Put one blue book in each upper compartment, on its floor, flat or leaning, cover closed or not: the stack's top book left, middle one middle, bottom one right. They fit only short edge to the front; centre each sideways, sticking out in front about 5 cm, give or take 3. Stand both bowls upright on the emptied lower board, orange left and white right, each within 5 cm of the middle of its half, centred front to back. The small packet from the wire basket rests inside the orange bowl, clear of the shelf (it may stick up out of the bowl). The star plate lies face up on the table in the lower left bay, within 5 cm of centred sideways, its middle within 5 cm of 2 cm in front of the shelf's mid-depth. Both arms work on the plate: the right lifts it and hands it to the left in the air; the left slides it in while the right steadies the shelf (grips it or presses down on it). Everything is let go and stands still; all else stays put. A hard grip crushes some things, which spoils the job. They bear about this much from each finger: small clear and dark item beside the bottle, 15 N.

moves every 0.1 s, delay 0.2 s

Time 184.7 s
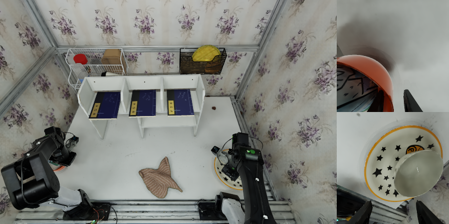C549 R576689325520596518566473570059 L369707339476597504595524480025

hold
hold
hold
hold
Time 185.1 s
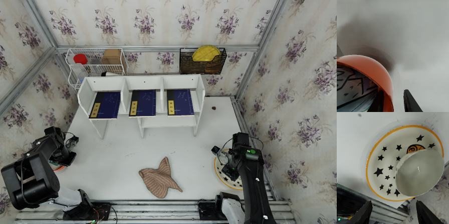C549 R576689324520597517567474569059 L369707339476597504595524480025

hold
R500500501500500500476 L500500500500500500474
R500500501500500500476 L500500500500500500474
R500500501500500500488 L500500500500500500490
hold
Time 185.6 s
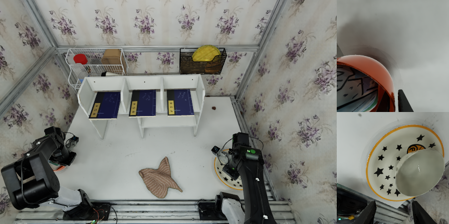C549 R576689324520597517567474569042 L369707339476597504595524480007

hold
hold
R502510508502500500500 L500495500
R505519515503500499500 L500490500
R504519514 L500490501
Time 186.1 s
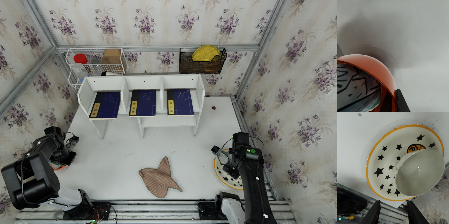C549 R576689324519597517567474569036 L369707339476597504595524480004

R504524511 L499481502
R505523509 L497475505
R505525507 L496471506
R503518505 L496477506
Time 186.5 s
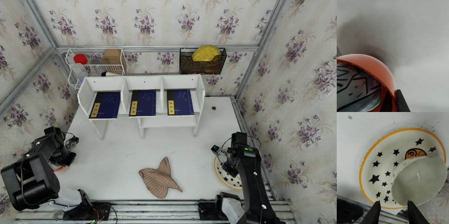C549 R577693328520597517568474569036 L370706337477597502595523480004

R502516504 L497481504
R502515502 L498484502
R501517499498498500500 L497483504
R501517498498497500500 L497482505
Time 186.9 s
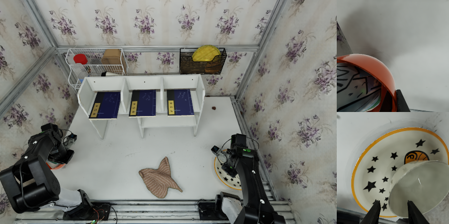C549 R578699329520596518569473567036 L369700338477597503595523480004

R501516498498497500500 L496481506
R501516497498497500500 L496482505
R500515497498498500500 L496482505
R500513498498498500500 L497485505
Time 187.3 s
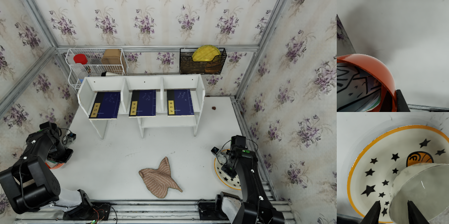C549 R579702330520596517569474567036 L369697338477597502595523480004

R500510497 L497488505
R500508497 L496490505
R499507496 L496491505
R499507496498497500500 L496490506503500502496
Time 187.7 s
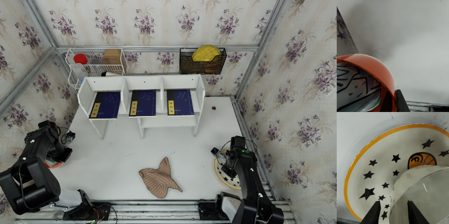C549 R579704330520596517569474567036 L370695338478597502595522480004

R499507495498497501500 L496490507503500502496
R499506496 L496492506503500502496
R499504498 L497495504
R499502500 L499498502
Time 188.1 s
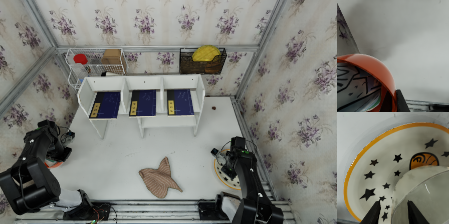C549 R579705329520597517568474568036 L369694338477597502595523480004

hold
hold
hold
hold
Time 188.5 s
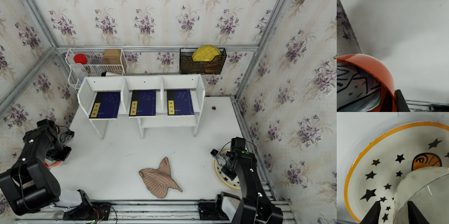C549 R579706329519597516567475570036 L369693339477597504595524480004

R500500499500501500464
R500500499500501500464
R500500499500501500485
R499501497
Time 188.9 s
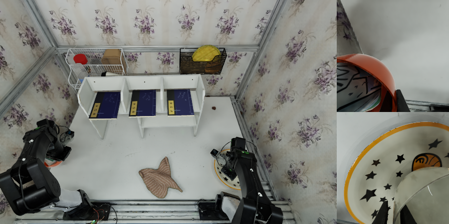C549 R579705329519597517567475570010 L369693339476597504595524480004

R499501496
R499501496
R499498497 L514498498499504502496
R499494497 L529496497499509503496
R499491498 L541495494498512505496
R499484497 L546498489497512505496
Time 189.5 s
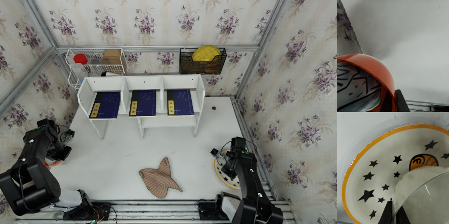C549 R579705330519597518567474569004 L369693339476597505595524480004

R500477499 L544501486495511505496
R501472502 L540503486495509505496
R502466506503500499496 L539503486496508506496
R502464507504500498496 L538502487497508506496
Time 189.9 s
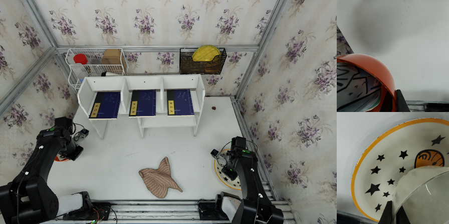C549 R579703327518598513568478570004 L386688341473595514587531462004

R502466506504500498496 L531502487497506506496
R502476505503501499496 L530501488498506507496
R502484504503500499496 L531501489499506507496
R502489505503500498496 L527501490499506507496
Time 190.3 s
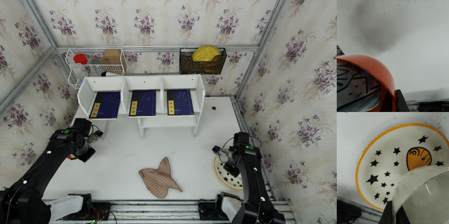C549 R579695328518597513568478570004 L400687341472594520579534450004

R502489507504500498496 L527500492500505507496
R503489508505500498496 L528498494501506508496
R503489509505500498496 L529496496502506508496
R503490508505500498496 L531495499503507508496
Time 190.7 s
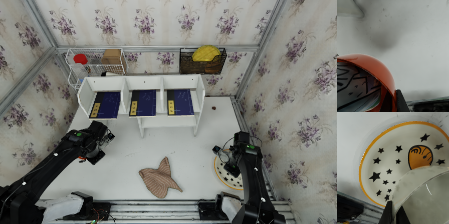C549 R579695327517598512568479570004 L412686339472593525571537440004

R502493507504500498496 L530495500503506508496
R501496504 L533495501504508508496
R501498503 L519497500503504507496
R502499502 L519496501504504507496
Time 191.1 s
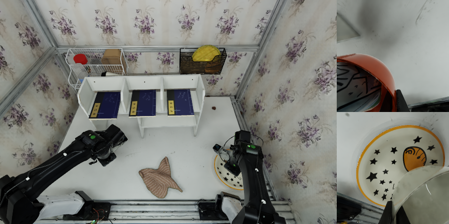C549 R579692328518597515568476570004 L427684340473591532561542433004

R502499502 L523495502504505507496
R501499501 L532494503505509508496
L523497502504506507496
L522497503505506507496
